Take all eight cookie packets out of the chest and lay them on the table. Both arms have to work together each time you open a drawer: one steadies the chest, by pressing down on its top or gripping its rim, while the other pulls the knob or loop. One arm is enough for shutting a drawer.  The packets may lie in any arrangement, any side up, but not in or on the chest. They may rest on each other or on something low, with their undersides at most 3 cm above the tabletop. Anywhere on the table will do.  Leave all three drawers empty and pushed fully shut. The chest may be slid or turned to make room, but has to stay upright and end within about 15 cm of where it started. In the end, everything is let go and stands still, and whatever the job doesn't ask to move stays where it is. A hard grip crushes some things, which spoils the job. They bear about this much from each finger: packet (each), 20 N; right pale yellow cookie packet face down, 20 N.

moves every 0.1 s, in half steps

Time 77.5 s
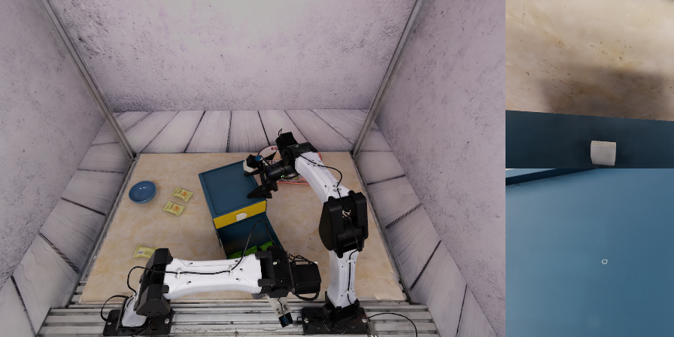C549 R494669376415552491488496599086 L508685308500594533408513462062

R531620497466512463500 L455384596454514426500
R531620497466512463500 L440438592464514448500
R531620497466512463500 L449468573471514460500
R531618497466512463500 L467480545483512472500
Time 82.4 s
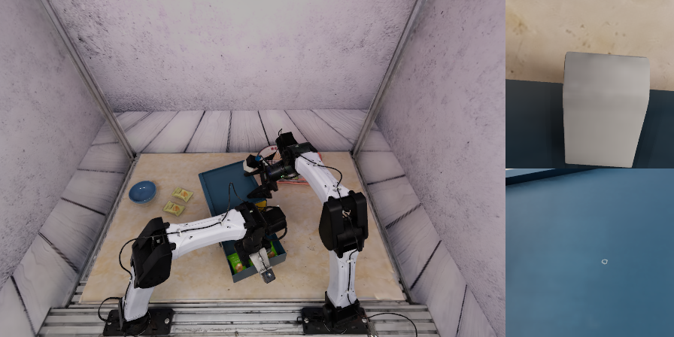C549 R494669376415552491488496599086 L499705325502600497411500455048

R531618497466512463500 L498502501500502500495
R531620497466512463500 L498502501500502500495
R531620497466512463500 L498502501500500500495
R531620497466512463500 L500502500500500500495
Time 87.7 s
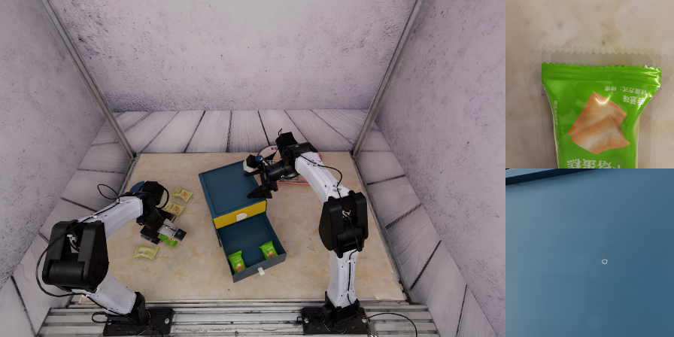C549 R494669376415552491488496599086 L415716354503600508459509409063

R531618497466512463500 L605402425509522491500
R531618497466512463500 L623418413499528492500
R531620497466512463500 L619424408492530492500
R531620497466512463500 L614416411493530490500
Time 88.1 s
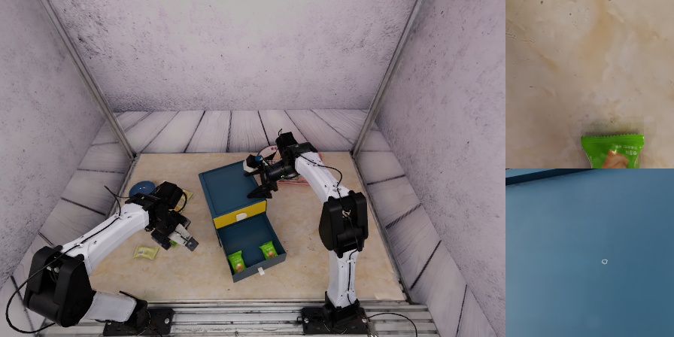C549 R494669376415552491488496599086 L436700342508599512441514421063

R531618497466512463500 L606404409501530487500
R531618497466512463500 L602398405502532486500
R531620497466512463500 L619408423504530483500
R531618497466512463500 L639420448505526482500
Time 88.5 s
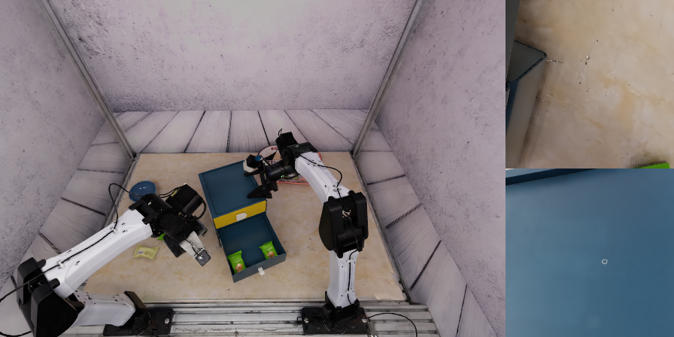C549 R494669376415552491488496599086 L455684330516598513426521436063

R531620497466512463500 L655448480502518486500
R531618497466512463500 L664474504500512489500
R531618497466512463500 L659490518498508495500
R531620497466512463500 L653494520498506495500
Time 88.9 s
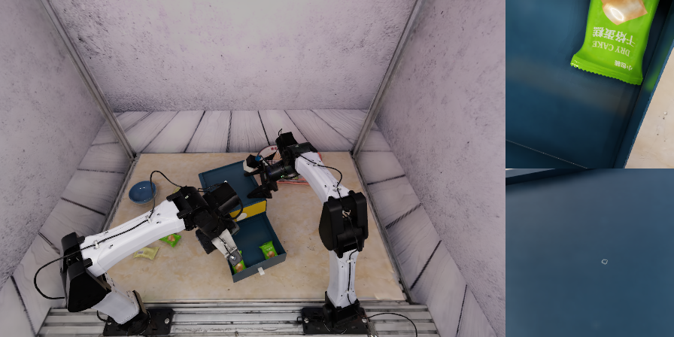C549 R494669376415552491488496599086 L481680331520597510420523444063

R531620497466512463500 L635488519499506494500
R531618497466512463500 L618488514499506494500
R531618497466512463500 L585488509501504493500
R531620497466512463500 L563490503502502495500
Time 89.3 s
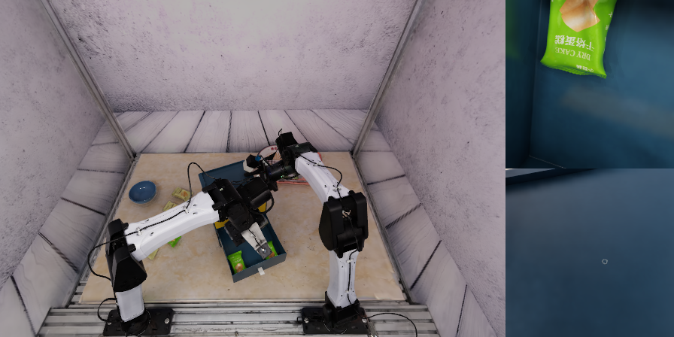C549 R494669376415552491488496599086 L500679335524597511419526448063

R531618497466512463500 L533494496
R531618497466512463500 L520494496
R531618497466512463500 L509498496
R531618497466512463500 L509498496
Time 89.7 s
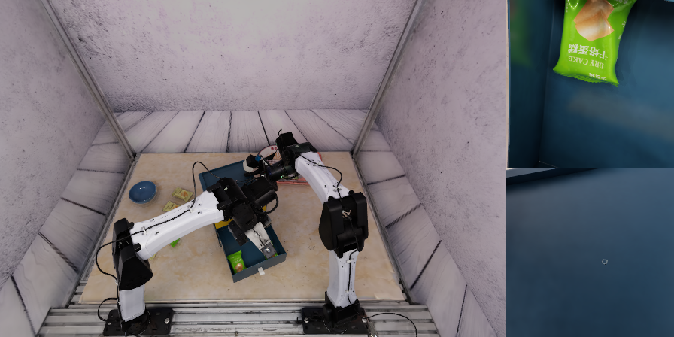C549 R494669376415552491488496599086 L502679335524597511419526448063

R531618497466512463500 L509498496
R531620497466512463500 L509498496
R531620497466512463500 L509498496
R531620497466512463500 L508498499
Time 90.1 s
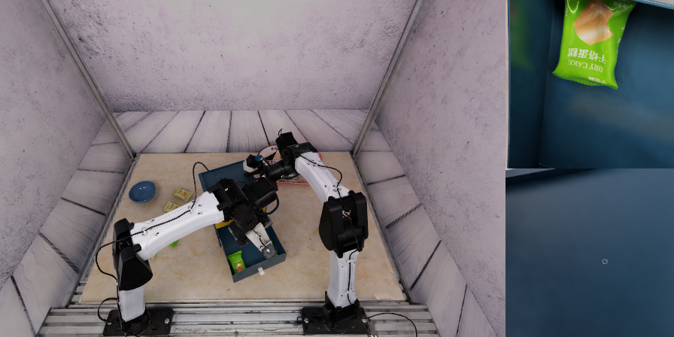C549 R494669376415552491488496599086 L502679334524597510419525448063

R531618497466512463500 L507498501
R531618497466512463500 L506498504
R531620497466512463500 L505498502
R531618497466512463500
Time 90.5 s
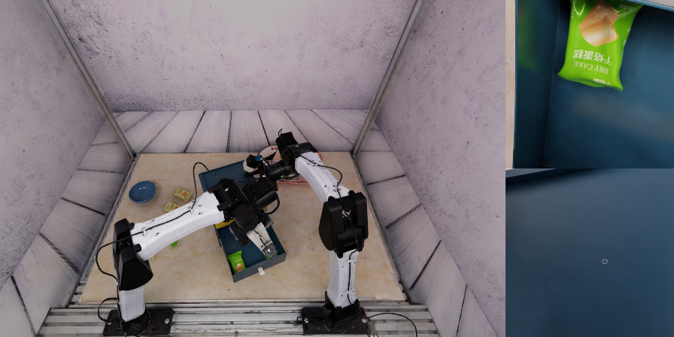C549 R494669376415552491488496599086 L503678334525596511419527447063

R531618497466512463500
R531618497466512463500
R531618497466512463500
R531618497466512463500 L507518490496510506460
R531618497466512463500 L516534482495518513460
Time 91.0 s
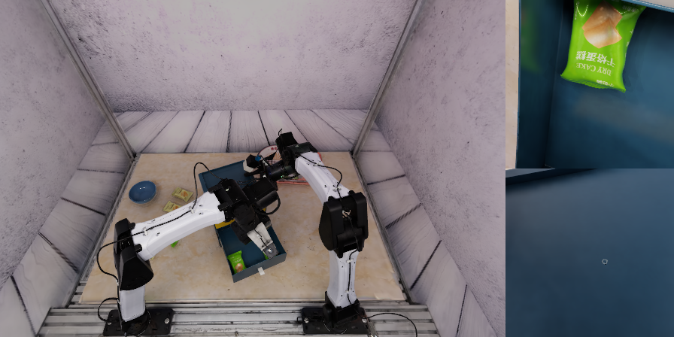C549 R494669376415552491488496599086 L504679334524596511419526448034

R531620497466512463500 L532560473494528520470
R531618497466512463500 L541574464492534526490
R531620497466512463500 L534580474491526524495
R531620497466512463500 L525578487492518521500
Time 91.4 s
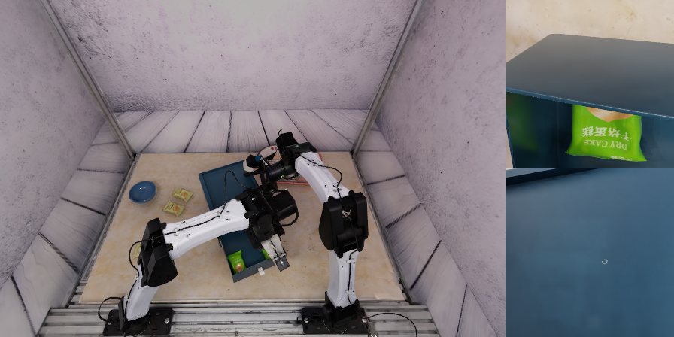C549 R494669376415552491488496599086 L513691330516599505410516459015

R531620497466512463500 L507568497493510518500
R531618497466512463500 L503558503492506517500
R531618497466512463500 L496542502494504511500
R531618497466512463500 L491532500494504511500
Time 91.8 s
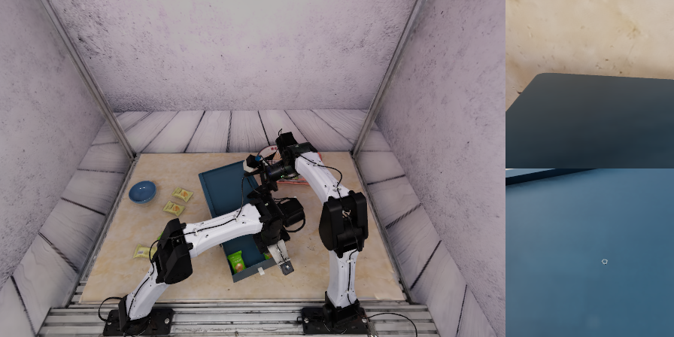C549 R494669376415552491488496599086 L516700331510599502409510460015

R531620497466512463500 L486524498495504509500
R531618497466512463500 L488526497495504509500
R531618497466512463500 L480524494494502511500
R531620497466512463500 L474522492494502511500
R531620497466512463500 L461522486493502514500
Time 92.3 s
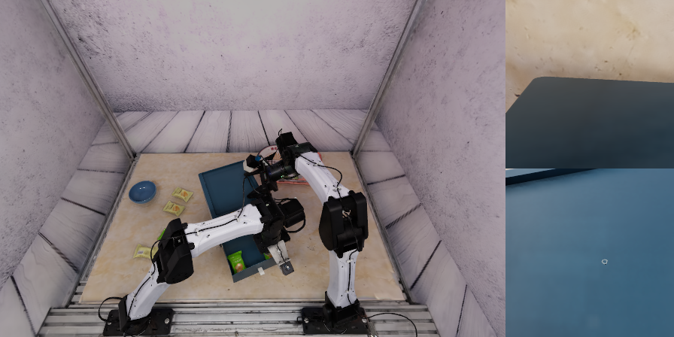C549 R494669376415552491488496599086 L516701331510600502409509461015

R531620497466512463500 L450522481492502517500
R531618497466512463500 L439520476490502517500
R531618497466512463500 L428516471488502523500
R531620497466512463500 L424512470488502523500
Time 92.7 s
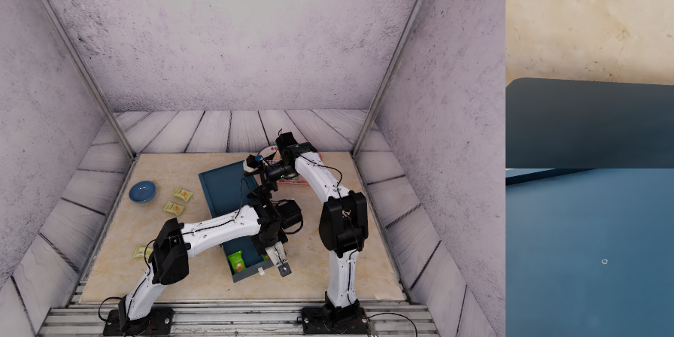C549 R494669376415552491488496599086 L514701330510600502409509461015

R531618497466512463500 L424508470488502523500
R531618497466512463500 L428488479493500514500
R531618497466512463500 L437468491496498506500
R531620497466512463500 L443448519502492495500
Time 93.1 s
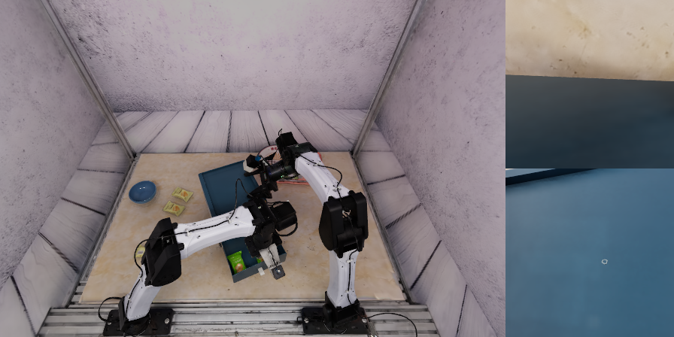C549 R494669376415552491488496599086 L508701328507600500409506460015

R531620497466512463500 L452428545507488486500
R531618497466512463500 L457428547508488483500
R531618497466512463500 L463438536507490486500
R531620497466512463500 L473460514503498492500
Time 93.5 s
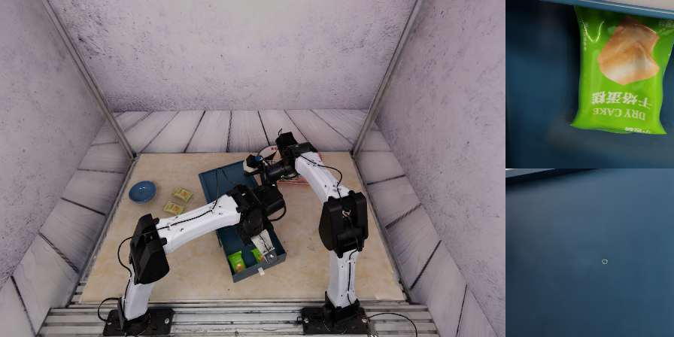C549 R494669376415552491488496599086 L504692336514599505413515453015

R531620497466512463500 L478478499
R531618497466512463500 L480488494
R531620497466512463500 L480488494
R531620497466512463500 L482486493
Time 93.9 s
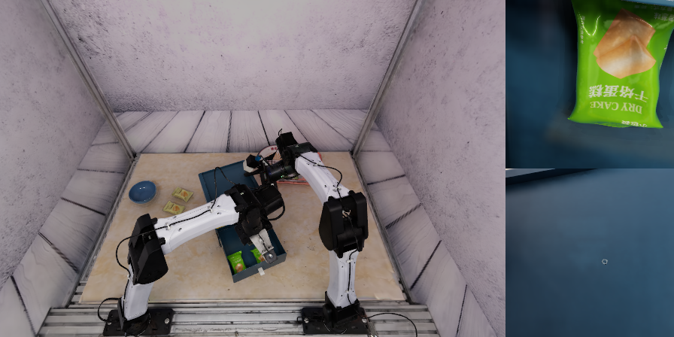C549 R494669376415552491488496599086 L503692336514599505413514453015

R532620499466512463500 L482484495
R531618497466510463500 L485484496
R531618497466512463500 L490486498
R531618497466512463500 L492494497
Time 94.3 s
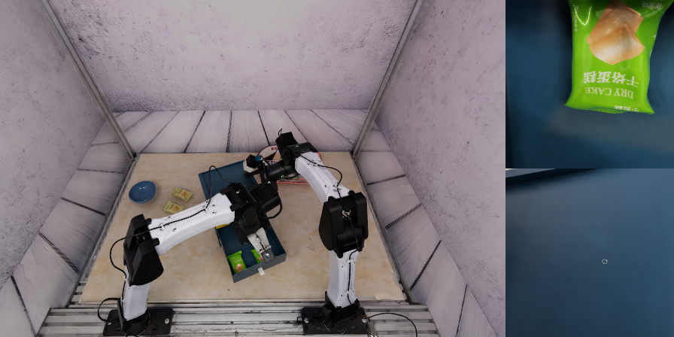C549 R494669376415552491488496599086 L502690336515599506413516454015

R531618497466512463500 L496502495
R531620497466512463500 L498504495
R531620497466512463500 L500504496
R531618497466512463500
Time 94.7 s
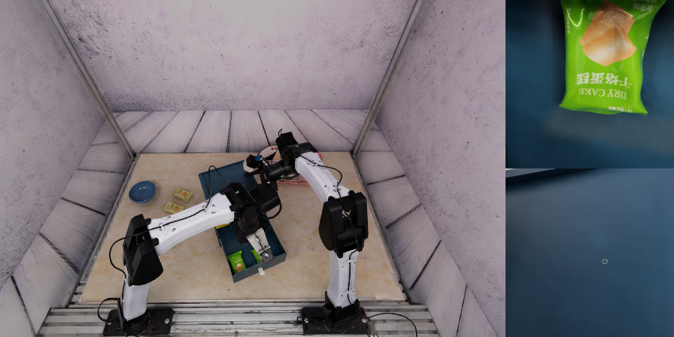C549 R494669376415552491488496599086 L501690335515599505412515454015

R531618497466512463500
R531620497466512463500
R531618497466510463500 L509512485499498503540
R531618497466512463500 L515520469496498506540
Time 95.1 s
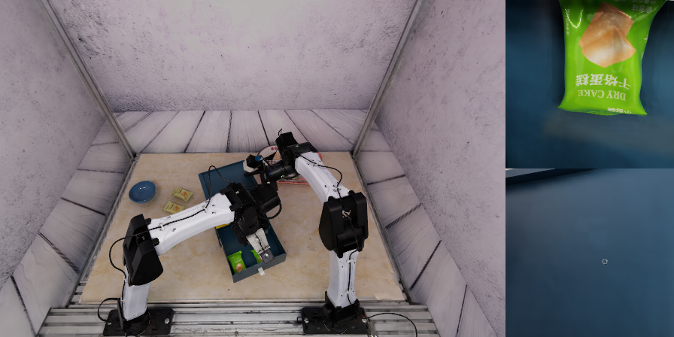C549 R494669376415552491488496599086 L501690335514599505412515454043

R531618497466512463500 L523536457493500510530
R531620497466512463500 L529552448491502515509
R531618497466512463500 L522566462490502517505
R531620497466512463500 L513578481491500519500
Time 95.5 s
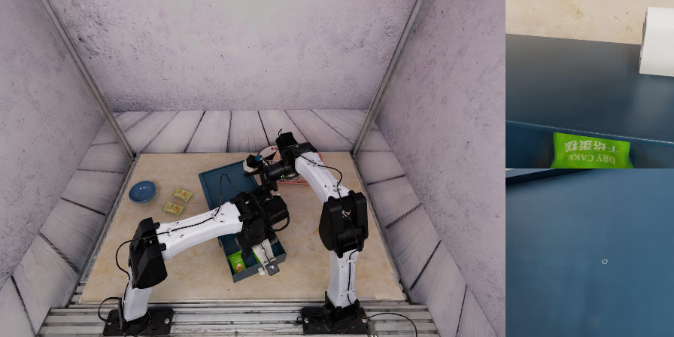C549 R494669376415552491488496599086 L504695327510600501410509457062

R531618497466512463500 L507566495494498516500
R531620497466512463500 L505554502495496513500
R531620497466510463500 L505548502496496511500
R531620497466510463500 L505548502496496511500
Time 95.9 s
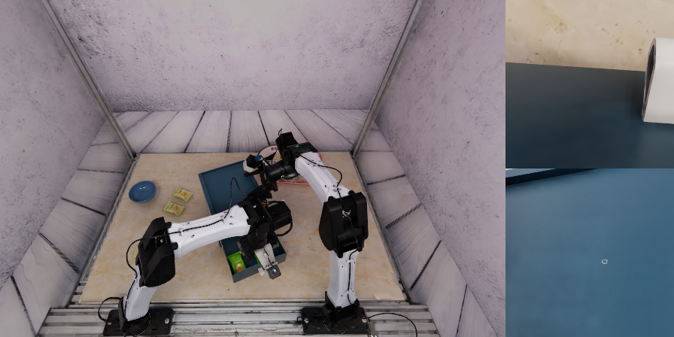C549 R494669376415552491488496599086 L504701327505600498410503456062

R531618497466512463500 L505540502498498510500
R531618497466512463500 L505532502499498507500
R531620497466512463500 L508526503
R531620497466512463500 L508522503
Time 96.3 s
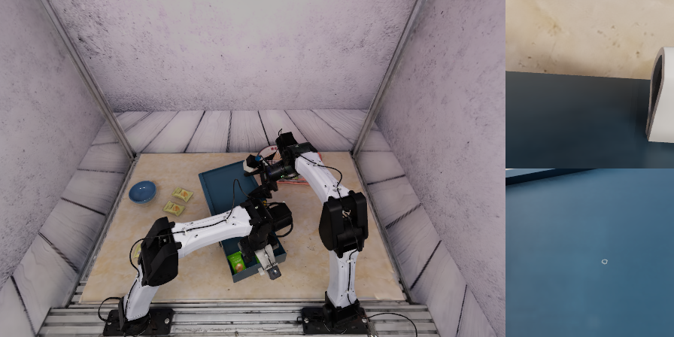C549 R494669376415552491488496599086 L504702327503600498410502456062

R531618497466512463500 L508522503
R531618497466512463500 L508522503
R532618499466512463500 L506518504
R531618497466512463500 L504508505
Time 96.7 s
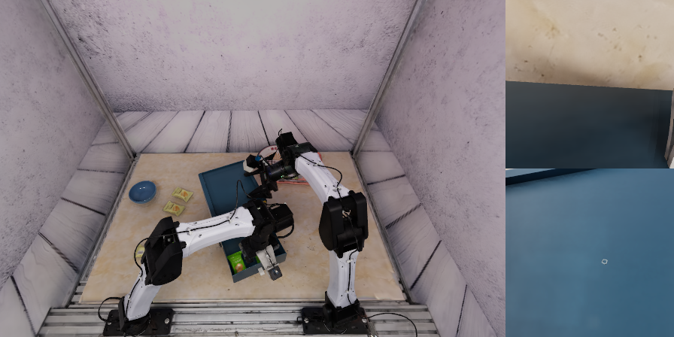C549 R494669376415552492488496599086 L505705327501600497410500456062

R531620497466512463500 L502504504
R531618497466510463500 L502504504
R531618497466510463500 L502504504
R531618497466510463500 L502504504
R531618497466512463500 L501504502
R531618497466512463500
R531620497466512463500 L499500503500500500495
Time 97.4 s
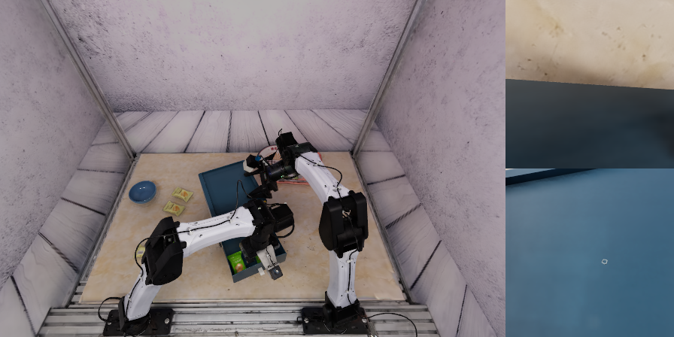C549 R494669376415552492488496599086 L505705327502600497411500455062

R531618497466512463500 L499496503500500500495
R531620497466510463500 L498496501500500500495
R531620497466510463500 L497496497501500502495
R531618497466512463500 L495496498499500503495
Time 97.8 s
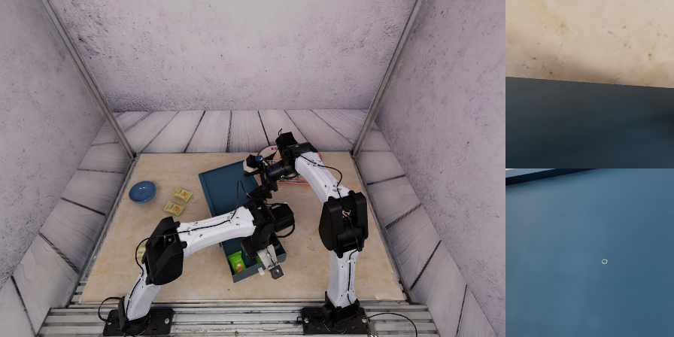C549 R494669376415552492488496599086 L506705328502600498411501455054

R531618497466512463500 L495496498499500503495
R531620497466512463500 L494496496498500501495
R531618497466512463500 L493496494498500501495
R531620497466512463500 L493496494498500501495
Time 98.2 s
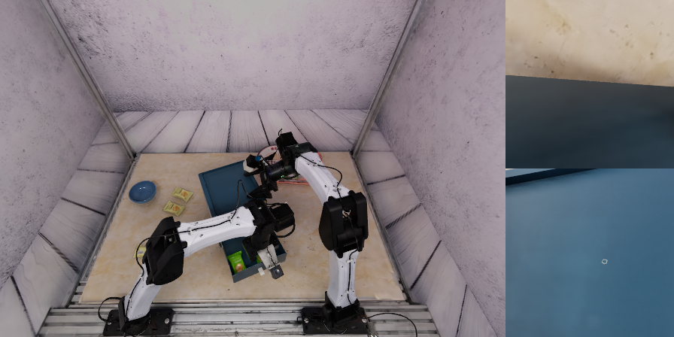C549 R494669376415552491488496599086 L506705328502600498411501455047

R531618497466512463500 L493496494498500501495
R531618497466512463500 L493496494498500501495
R531618497466510463500 L494498496498500501495
R531618497466512463500 L494498496498500501495
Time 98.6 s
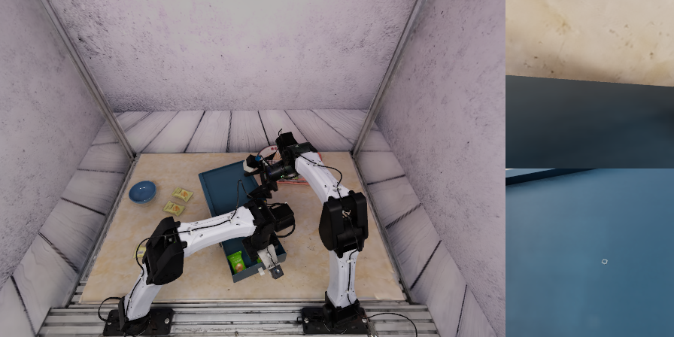C549 R494669376415552491488496599086 L506705328502600498411501455041

R531618497466512463500 L494498496498500501495
R531620497466512463500 L493498494
R531620497466512463500 L493498494
R531620497466512463500 L493498494
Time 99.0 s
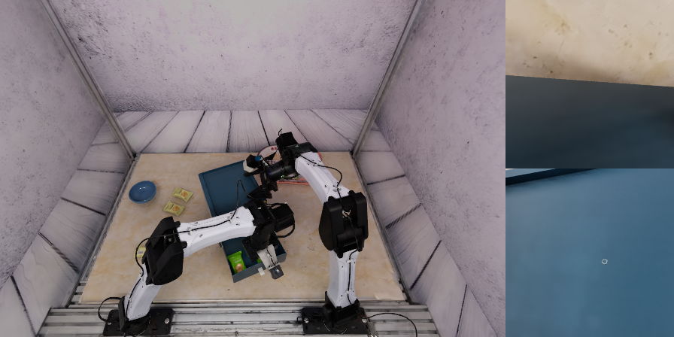C549 R494669376415552491488496599086 L505705328502600498411501455039

R531620497466510463500 L496498495
R531618497466510463500 L497498497
R531618497466512463500 L497498497
R531618497466512463500 L493484510501498497500
R531620497466512463500 L491468519503494492500
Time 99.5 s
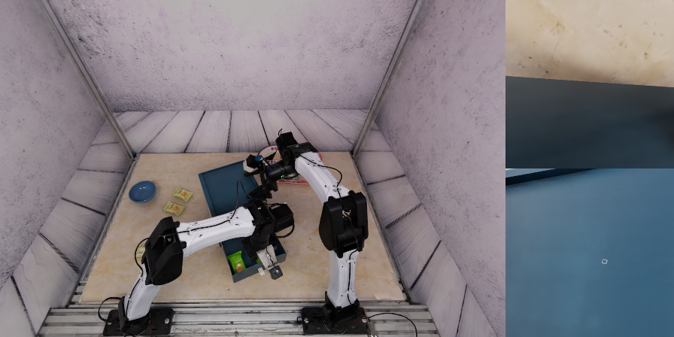C549 R494669376415552492488496599086 L505705328501600498411500455039

R531620497466512463500 L493422525511492480500
R531618497466510463500 L499378533518492466500
R531618497466512463500 L484350524523488457500
R531618497466512463500 L463346514524486456500
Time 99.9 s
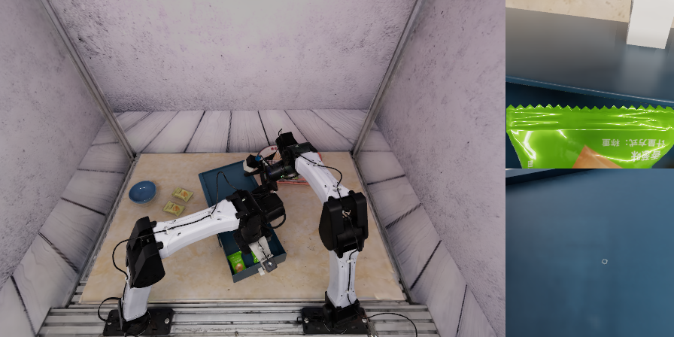C549 R494669376415552492488496599086 L500690329512599503413512451039

R531618497466512463500 L415398496518478472500
R531618497466512463500 L385448487511472486500
R531618497466510463500 L365486487505470498500
R531618497466512463500 L363496493504472500500
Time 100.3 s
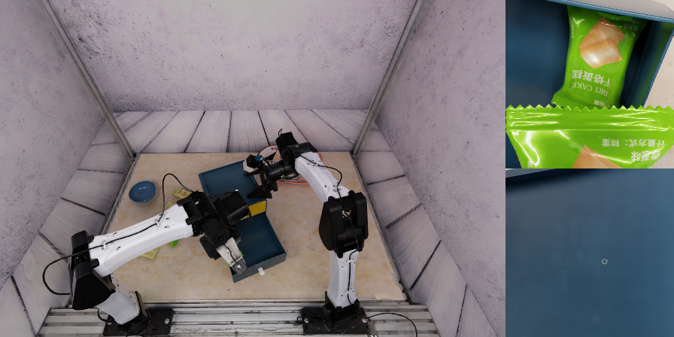C549 R494669376415552492488496599086 L477682323514599506420515441039

R531618497466512463500 L370496522507474497500
R531620497466512463500 L374498547511478495500
R531620497466510463500 L391510590516480493500
R531620497466510463500 L406526620519486494500
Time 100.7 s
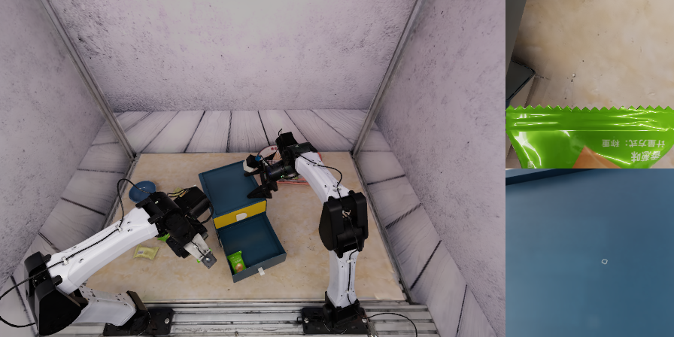C549 R494669376415552492488496599086 L452685328510599507432512427039

R531618497466512463500 L428546643519490494500
R531618497466512463500 L443560658522494495500
R531618497466512463500 L453578661518496496500
R531618497466512463500 L455588660517496499500
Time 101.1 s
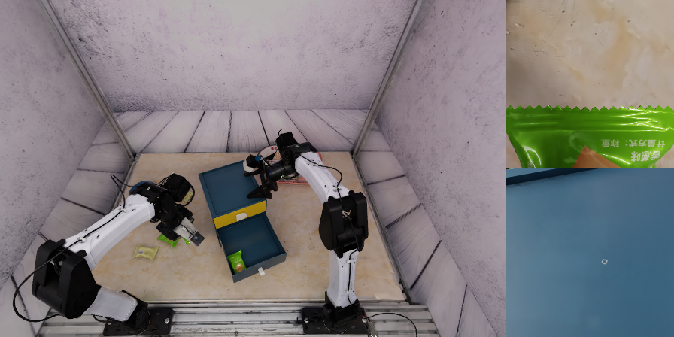C549 R494669376415552492488496599086 L438697347507599509441512420039

R531618497466510463500 L455588651515494500500
R531620497466512463500 L452588644512492501500
R531618497466512463500 L465588614503494503500
R531618497466512463500 L475584592497496503500
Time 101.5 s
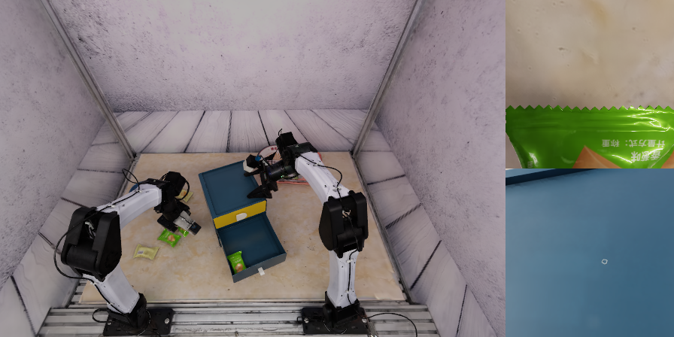C549 R494669376415552492488496599086 L429714360504600502447504416039

R531618497466512463500 L492564567498502501500
R531618497466512463500 L500548550498504501500
R531618497466512463500 L502528543503504501500
R531620497466510463500 L503518542504502500500
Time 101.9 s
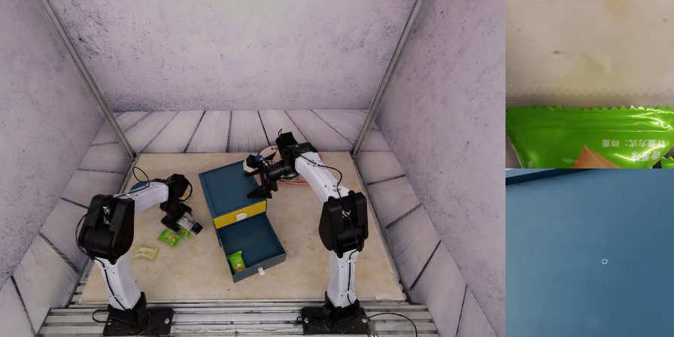C549 R494669376415552492488496599086 L428723362502600495446497416039

R531620497466512463500 L503510540508502499500
R531618497466512463500 L504506538508502499500
R531618497466512463500 L503502536510502498500
R531620497466510463500 L504502538510502498500
R531618497466510463500 L504502538510502498500
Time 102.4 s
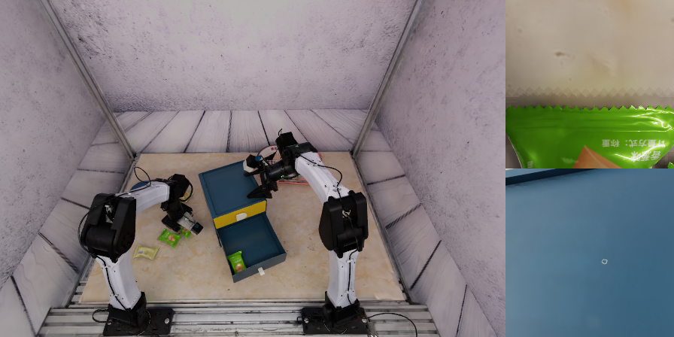C549 R494669376415552492488496599086 L428723363502600494446496416039

R531618497466512463500 L503502536510502498500
R531618497466512463500 L503502531508502499500
R531620497466512463500 L501500522506500499500
R531620497466512463500 L500500511
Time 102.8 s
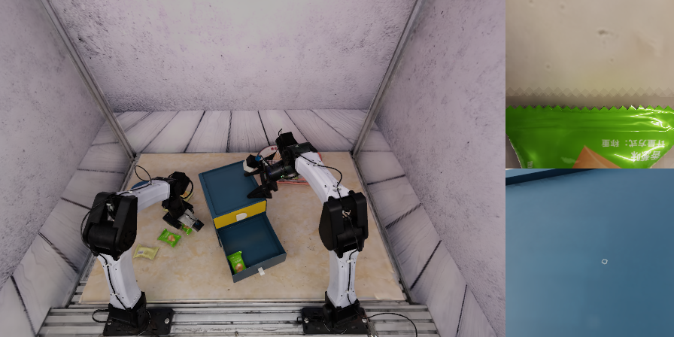C549 R494669376415552492488496599086 L429724367503600498446500416039

R531620497466512463500 L500500504
R531618497466512463500
R531618497466512463500
R531618497466510463500
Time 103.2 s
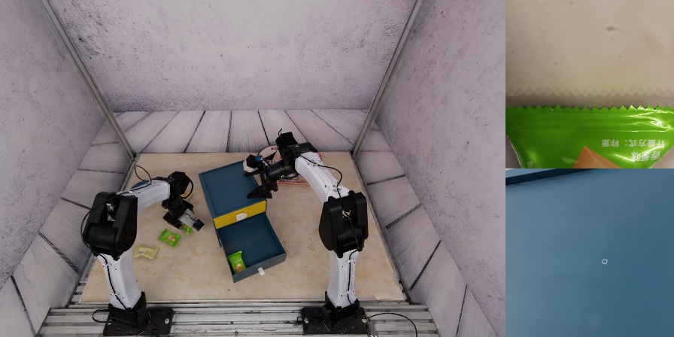C549 R494669376415552492488496599086 L429724367503600499446501416039

R531620497466512463500 L499496498500500500525
R531618497466512463500 L499492498503500501525
R531618497466510463500 L500466496508500499514
R531618497466510463500 L499440492514500496500
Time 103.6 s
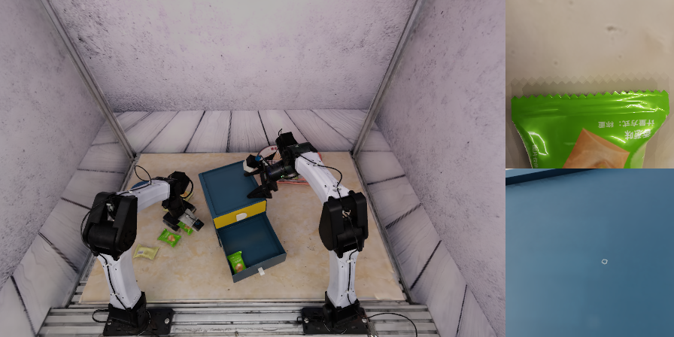C549 R494669376415552492488496599086 L429723368503600500446501416063

R531618497466512463500 L514402457517506495500
R531618497466512463500 L526376421517514490500
R531620497466512463500 L545378380509522491500
R531618497466510463500 L560392358500528491500
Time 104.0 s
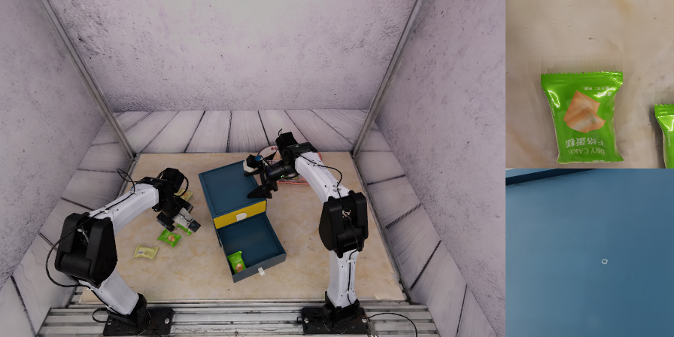C549 R494669376415552492488496599086 L433704359508599512440514421063

R531620497466512463500 L566412348493530494500
R531618497466512463500 L563420350491528495500
R531618497466512463500 L568422361495524493500
R531620497466510463500 L572420372499520494500
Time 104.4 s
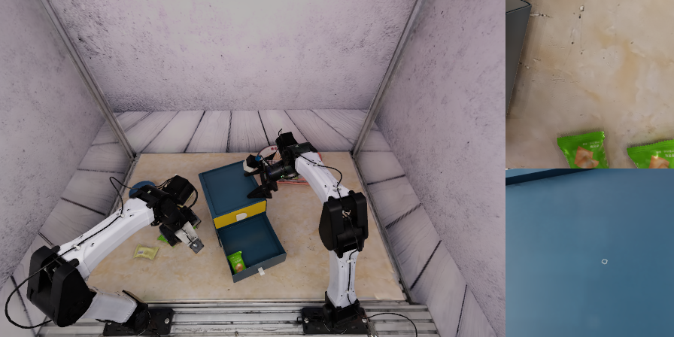C549 R494669376415552492488496599086 L446690339513599511426517435063

R531618497466510463500 L599426402502518490500
R531618497466512463500 L625428432506514489500
R531618497466512463500 L640448466506510489500
R531620497466512463500 L647470487504506494500
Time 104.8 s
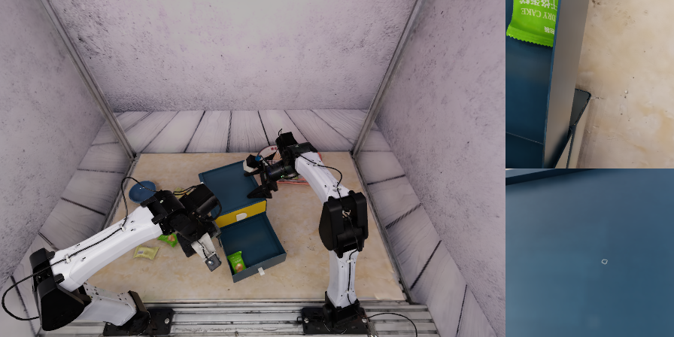C549 R494669376415552492488496599086 L468680327521597510418523448063

R531620497466512463500 L627490501501502497500
R531618497466512463500 L609492504504500498500
R531618497466510463500 L576488504505498496500
R531620497466510463500 L556484504505500496500
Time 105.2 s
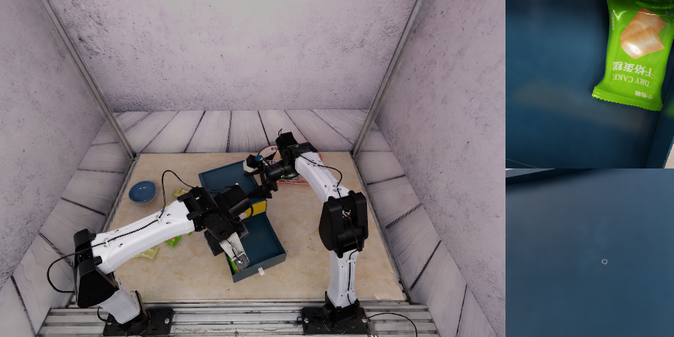C549 R494669376415552492488496599086 L485679328521597509416523451063

R531620497466512463500 L529488502
R531618497466512463500 L513492501
R531618497466512463500 L504496498
R531618497466510463500 L501496497
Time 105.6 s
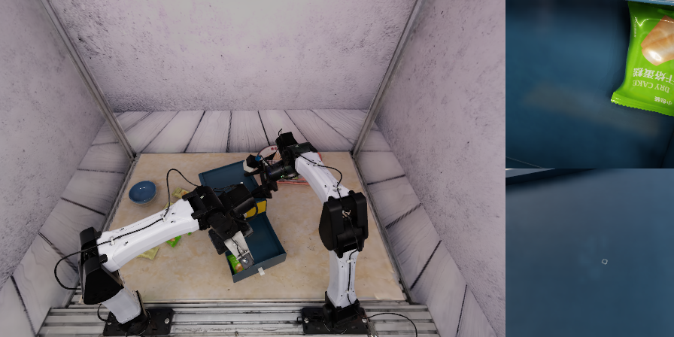C549 R494669376415552492488496599086 L488679328522597509416523451063

R531620497466512463500 L502496499
R531618497466512463500 L500496500
R531618497466512463500 L501496502
R531620497466512463500 L500496500
